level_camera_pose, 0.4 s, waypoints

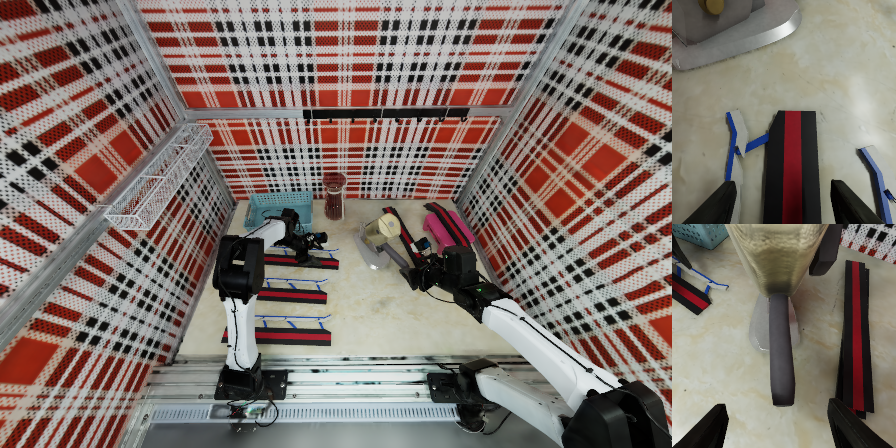R 247 649 354, -40 63 66, 86 0 52, 71. L -69 749 458, 70 71 -3, -5 1 -100, 66. Camera 798, 0 77 64, 100 0 0
R562662338460563566586500552071 L483687364570571497495501400066

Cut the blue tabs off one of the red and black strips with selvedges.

R562662338460563566586500552070 L484688364570571495494499400065
